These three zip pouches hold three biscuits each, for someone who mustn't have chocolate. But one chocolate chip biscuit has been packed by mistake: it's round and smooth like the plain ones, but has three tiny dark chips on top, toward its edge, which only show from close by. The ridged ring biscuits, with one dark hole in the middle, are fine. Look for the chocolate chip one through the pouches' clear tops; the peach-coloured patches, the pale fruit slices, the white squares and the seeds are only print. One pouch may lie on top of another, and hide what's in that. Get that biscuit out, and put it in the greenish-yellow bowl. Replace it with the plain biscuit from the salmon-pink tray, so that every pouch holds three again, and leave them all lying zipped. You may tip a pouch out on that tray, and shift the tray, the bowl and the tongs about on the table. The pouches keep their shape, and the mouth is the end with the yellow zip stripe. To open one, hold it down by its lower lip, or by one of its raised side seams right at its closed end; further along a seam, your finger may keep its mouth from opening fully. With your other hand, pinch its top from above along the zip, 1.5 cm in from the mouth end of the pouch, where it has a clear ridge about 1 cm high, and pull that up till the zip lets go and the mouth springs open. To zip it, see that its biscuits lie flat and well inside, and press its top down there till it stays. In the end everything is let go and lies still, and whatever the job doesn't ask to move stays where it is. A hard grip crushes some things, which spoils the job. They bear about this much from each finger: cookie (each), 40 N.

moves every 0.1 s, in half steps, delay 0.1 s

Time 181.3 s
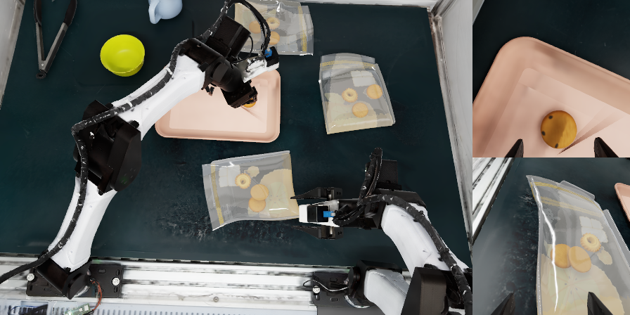C571 R532713293412547510500479598056 L510717368544588519539500408055

hold
hold
hold
hold
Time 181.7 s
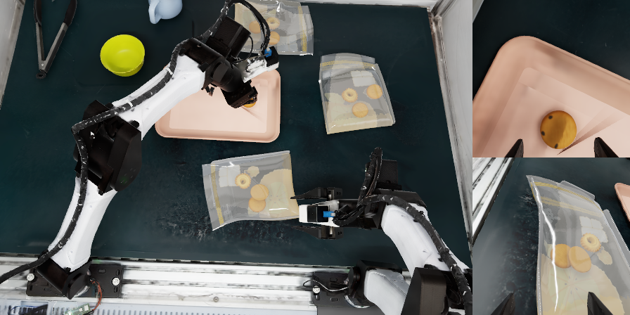C571 R532713293413547510500479598056 L510717368544588519539500408055

hold
hold
L504514498
L506530498
L504528498
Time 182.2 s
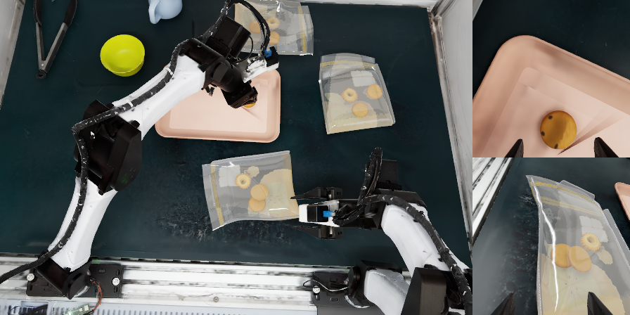C571 R533713293413547510500479598056 L510717368545588519539500408055

L500540498
L500542498
L500542498
L500538498
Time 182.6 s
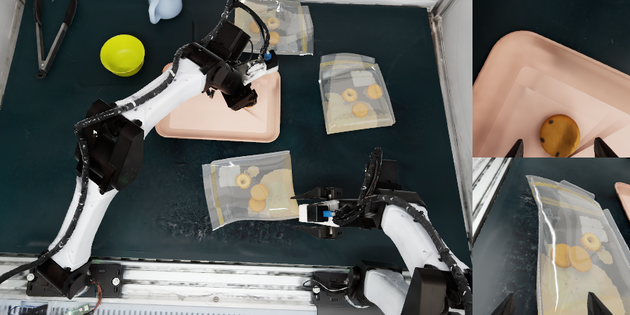C571 R533713293413547510500479598056 L510721368544588519540500408055

L500534498
L500524500
L500524498
L498526496
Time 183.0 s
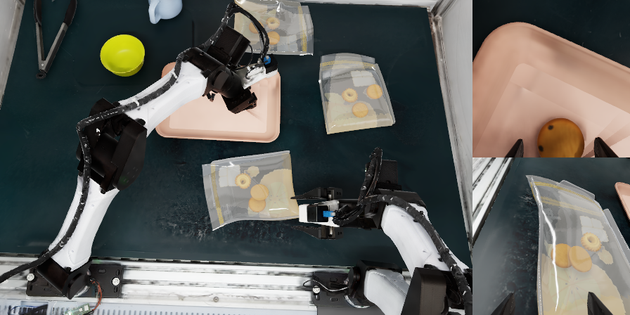C571 R532713293413547510500479598056 L510724368544588519540500408055

L496530494
L496524494
L498516496
L498512498
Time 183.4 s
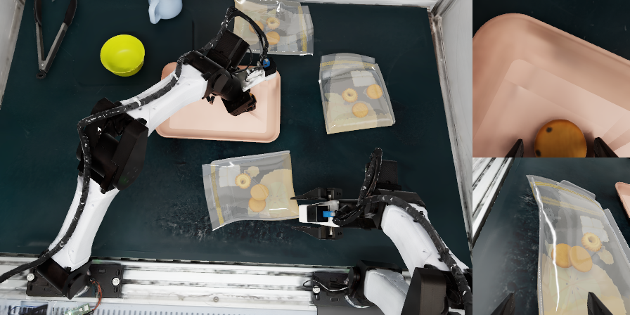C571 R532713293413547510500479598056 L510727367544588518540499408055

L498510498500500500495
L498512496500500500495
L498510496500500500494
L498510494500500500494
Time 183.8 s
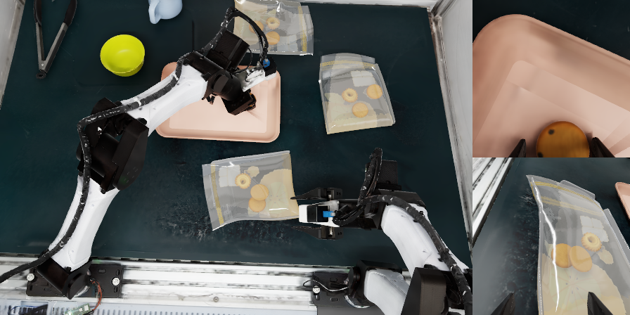C571 R532713293413547510500479598056 L510727368544587519540500408050

L498510494498500500494
L496510494498500502494
L496510494498500502494
L496510494498500502494
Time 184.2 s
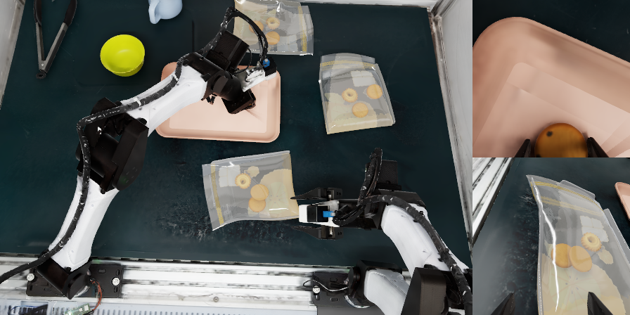C571 R532713293413547510500479598056 L510727368545587520540500408043

L496510492498500502494
L494510492498500504494
L494510494496500504495
L494510494496500504495
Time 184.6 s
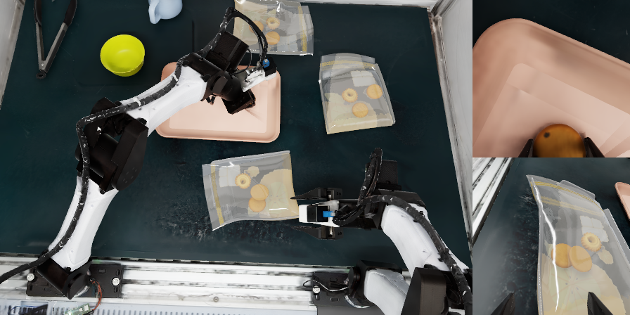C571 R532713293413547510500479598056 L511727368546586520540500408039

L494508494496500504507
L494508494
L494510494
L494508494
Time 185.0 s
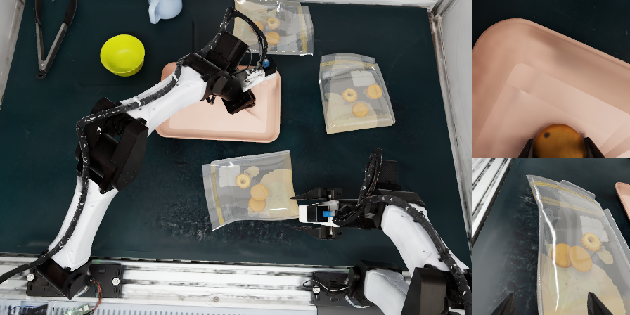C571 R532713293413547510500479598056 L511727368546587520540500408039

L496508494
L496508494
L496506494
L498506496
L498506496
L498506496
L498506496
L498506496
L498506496
L498506496
L498506496
L498506496
L498506496
L498506496
L498506496
L498506496
L508458508506502494500
L521410519511502487500
L496378536513496485500
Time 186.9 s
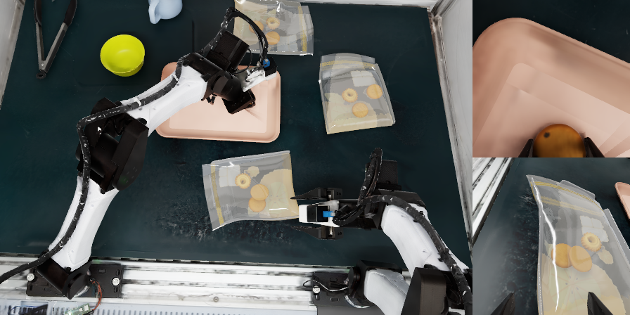C571 R532713293413547510500479598056 L510727368545587519540500408039

L473346557519490481500
L483358561523490479500
L493366556527494477500
L514368549529498475500
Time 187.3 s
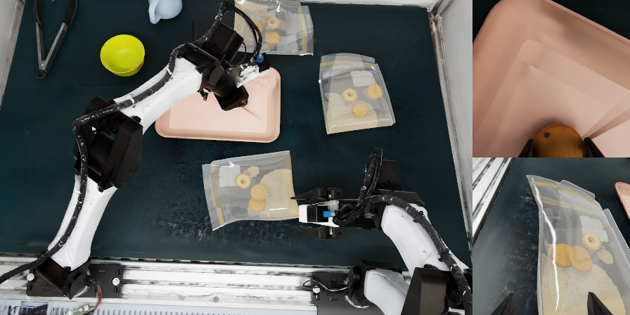C571 R532713293413547510500479598056 L503725368540590515544496410039

L528366545531500474500
L532366542533500472500
L534366544533502472500
L505372554531496474500
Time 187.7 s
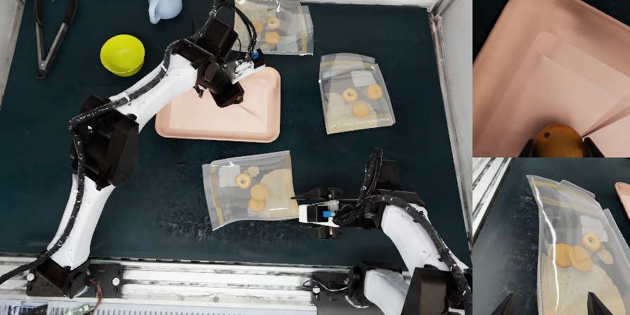C571 R532713293413547510500479598056 L503722369541590516544496410039

L473388557525490479500
L445418555517486485500
L421450556510484492500
L414472548506484494500
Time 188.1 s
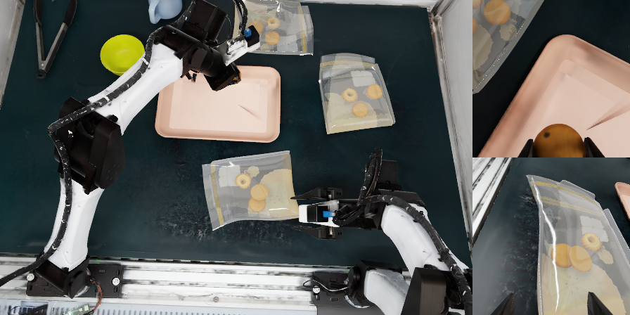C571 R532713293413547510500479598056 L499708376546584527548502412039

L418482538502484496500
L447484521502492496500
L449476523504492496500
L443472523504492496500
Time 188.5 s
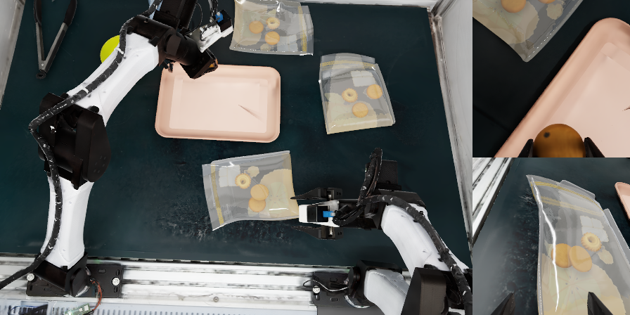C571 R532713293413547510500479598056 L486707383543585531557501418039

L427470528502488496500
L439472523504490496500
L437470525504490498500
L439466527504490496500
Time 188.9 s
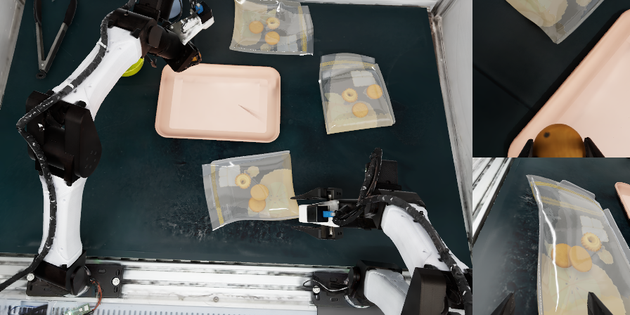C571 R532713293413547510500479598056 L475706387541585532563500422039

L429462532504490496500
L447462529506492496500
L437468527504490500500
L435478521498490502500
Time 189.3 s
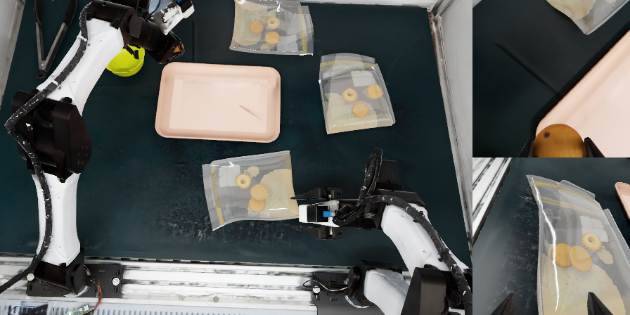C571 R532713293413547510500479598056 L465703390539585535568499427039

L423480524496490504500
L435490521496492504500
L427514520492490506500
L425536514484488507500
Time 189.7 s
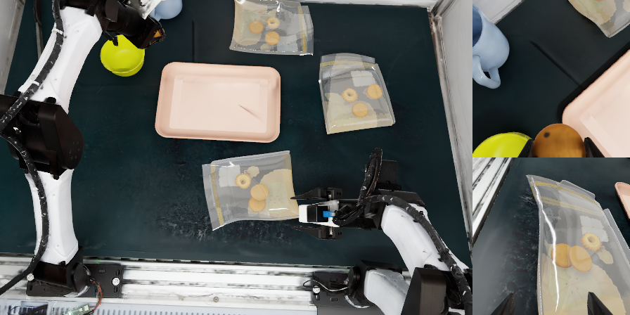C571 R532713293413547510500479598056 L455694394536585539572501431039

L425538516484488509500
L431532515486490509500
L440538511488492509500
L454546506488494507500
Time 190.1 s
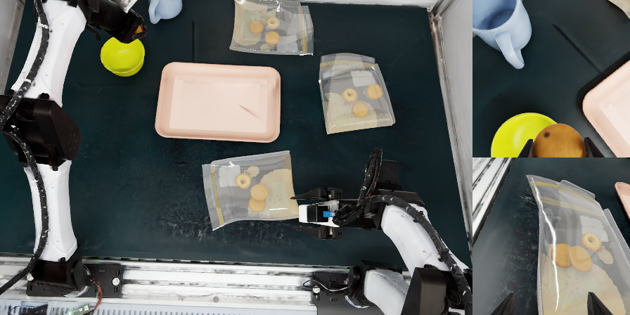C571 R532713293413547510500479598056 L444694397532587538577500436039

L462554504488496507500
L466554508492496506500
L469548512494496506500
L471544511496496506500
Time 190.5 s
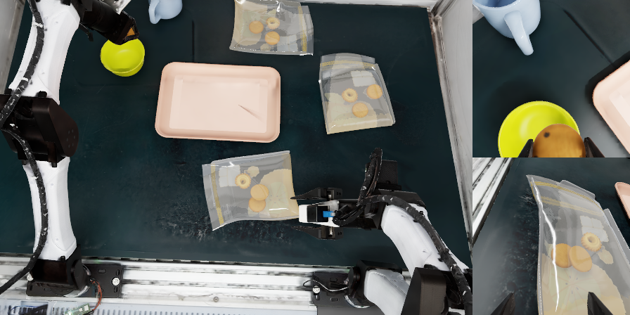C571 R532713293413547510500479598056 L440697397529589535578499438039

L473546511496496506500
L475548511494496506500
L475550513494496504500
L477548513494498504500
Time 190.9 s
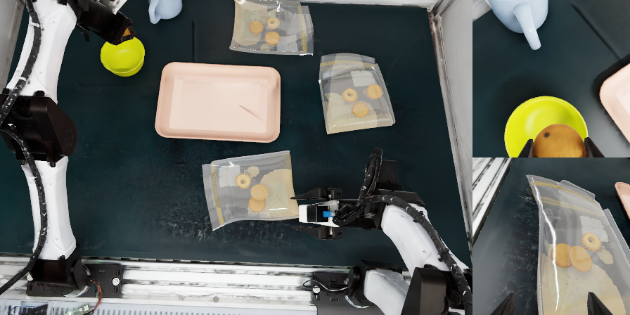C571 R532713293413547510500479598056 L437698397528590535579499439039

L481542513
L485532511
L488526509
L488526509
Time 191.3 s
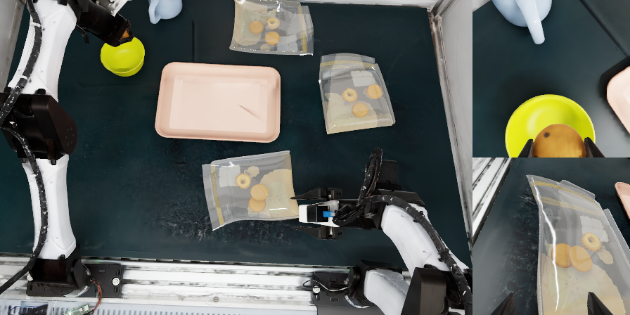C571 R532713293413547510500479598056 L436701397527590533580499439039

L490526508
L490526508
L490524508
L492520508
L496510506
L498500506
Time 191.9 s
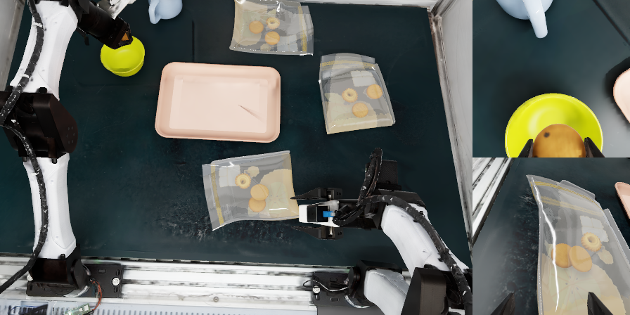C571 R532713293413547510500479598056 L434705398526591532580498440039

L502494504
L502496502
L502496500
hold
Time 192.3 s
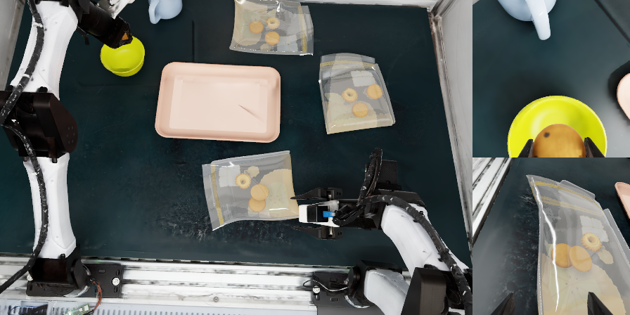C571 R532713293413547510500479598056 L434704398526591533580499440039

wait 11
L498522494
L494548490
L496564492
L496548506510500500500
L497526522518500499500
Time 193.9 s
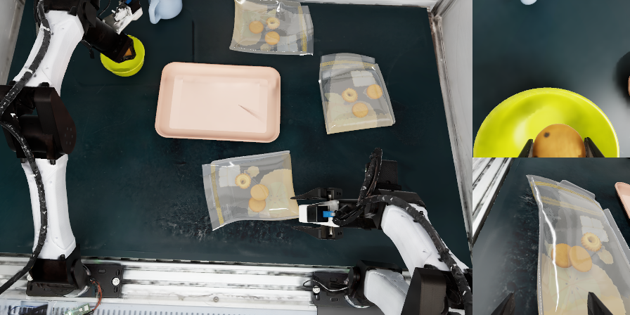C571 R532713293413547510500479598056 L434717394525593526580495440039

L497520524518500499500
L497504524518500499500
L497492520516500499500
L497484516512500499500
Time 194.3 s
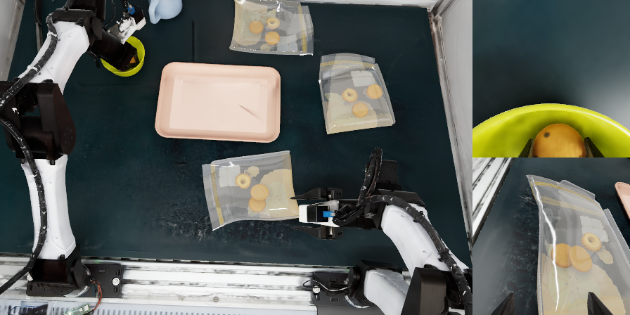C571 R532713293413547510500479598056 L434725395526592529580497440039

L497478512510500500500
L494478508508500500514
L496480506508500500511
L496480504506500500506
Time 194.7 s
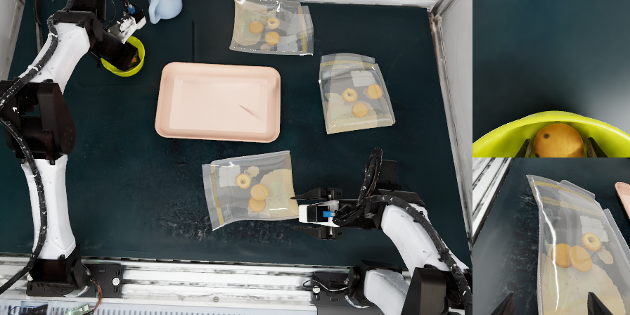C571 R532713293413547510500479598056 L434725397526592531580498440047

L496480502
L496482500
L496484500
L496458500
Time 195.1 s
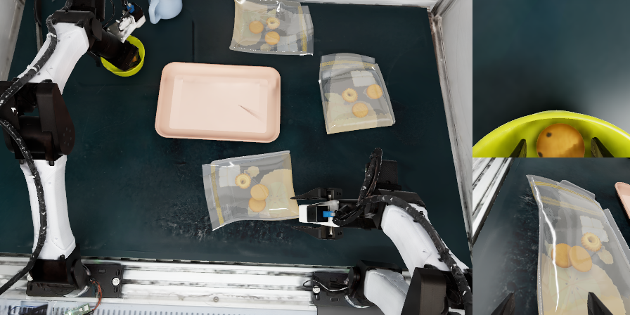C571 R532713293413547510500479598056 L434724397526591532580499440050

L498436500
L500412500500500500540
L502394500502500500540
L499396474500500500526
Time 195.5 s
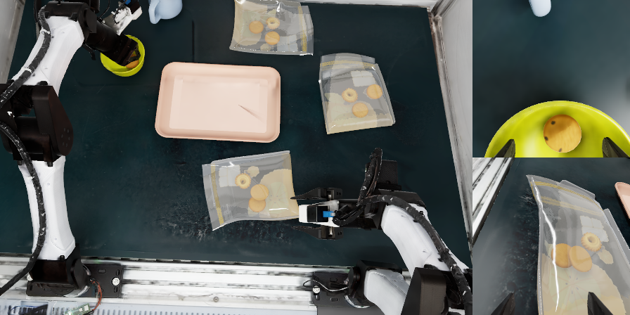C571 R532713293413547510500479598056 L434715398526590534580500440079

L495408444494500500505
L492424412490500500500
L489436396490500500500
L492468420492500500500
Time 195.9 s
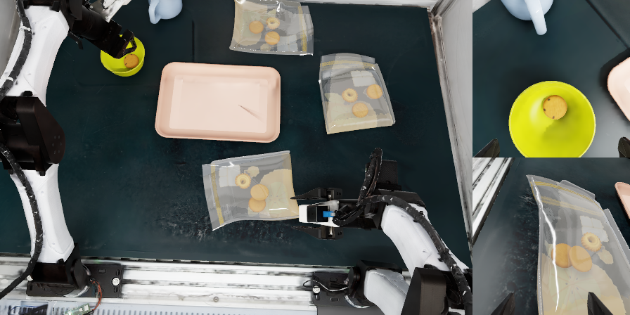C571 R532713293413547510500479598056 L433698391526590536580501440093

L496490460494500500500
L500512492
L500528498492500500500
L500530498492500500500
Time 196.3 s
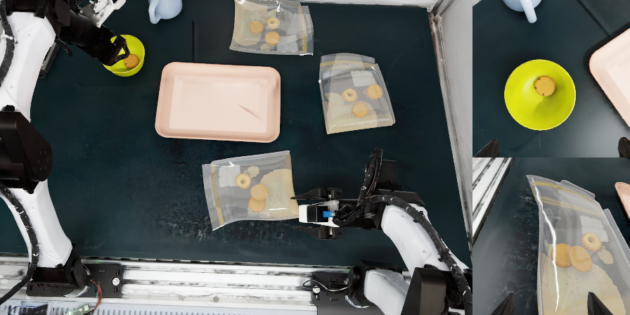C571 R532713293413547510500479598056 L432691384526590536580502440093

L500528498492500500500
L500528500492500500500
L500526500492500500500
L500524500494500500500
L500514500
hold
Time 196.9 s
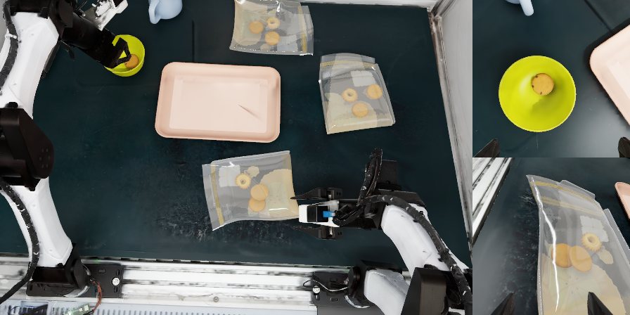C571 R532713293413547510500479598056 L432695384526591534580500440093

hold
hold
hold
hold
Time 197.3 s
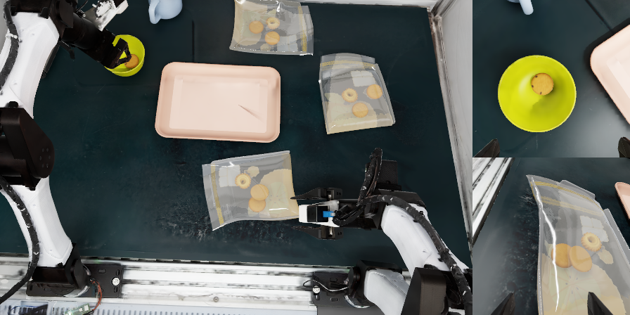C571 R532713293413547510500479598056 L432695384526591534580500440093

hold
hold
hold
hold
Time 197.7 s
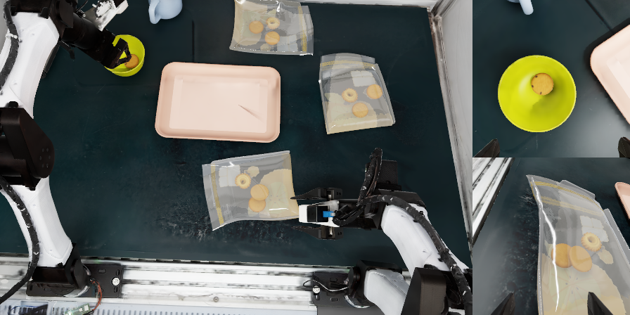C571 R532713293413547510500479598056 L432695384526591534580500440093

hold
hold
hold
hold
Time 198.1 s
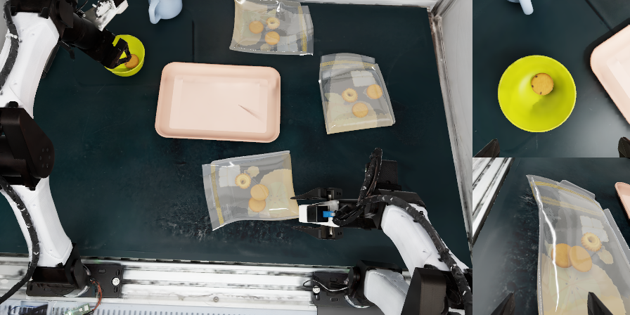C571 R532713293413547510500479598056 L432695384526591534580500440093

done
